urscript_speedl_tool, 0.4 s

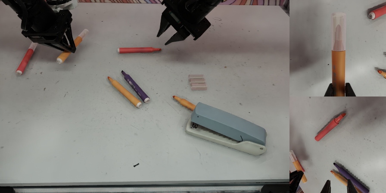R 55 305 491, -45 84 29, 70 54 -46, 24. L -174 345 497, 33 91 26, 91 -23 -33, 14. Camera 411, 2 71 70, 100 -3 0

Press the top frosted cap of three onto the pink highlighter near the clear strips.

speedl(in_tool([0.036, 0.100, -0.003, -0.60, 0.00, -0.45]), a=5) # right
rq_move(188) # right
speedl(in_tool([0.004, -0.127, 0.019, 0.51, 0.06, -0.41]), a=5) # left
rq_move(255) # left
